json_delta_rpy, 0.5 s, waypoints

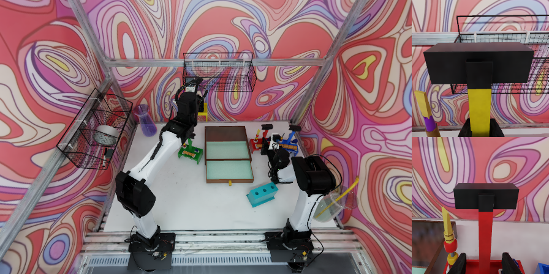R 483 -288 136, 100 5 0, 5 -100 0, 34. L 509 116 427, 100 -1 -8, -1 -100 -1, 14. Camera -122 58 885, 64 0 -77, -1 -100 -1

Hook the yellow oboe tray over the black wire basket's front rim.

{"right": {"position": {"x": -0.2, "y": 0.2, "z": 0.0}, "rotation": {"roll": 0.0, "pitch": 0.0, "yaw": -0.1}}, "left": {"position": {"x": 21.4, "y": -32.3, "z": -20.3}, "rotation": {"roll": 1.0, "pitch": 4.6, "yaw": 0.8}, "grip": 0.00}}
